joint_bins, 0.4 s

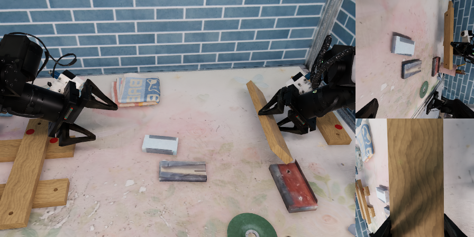R joints -8 109 72 -33 -40 14, 418 -254 82, 34 61 -71, -13 -72 -68, 58. L joints -6 94 59 -27 50 -30, 342 138 142, 23 -79 -57, 7 -57 82, 93. Camera -124 1 561, 75 -4 -66, -3 -100 3

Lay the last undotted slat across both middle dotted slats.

147 108 84 194 106 186 48 115 136 105 217 145 68 255
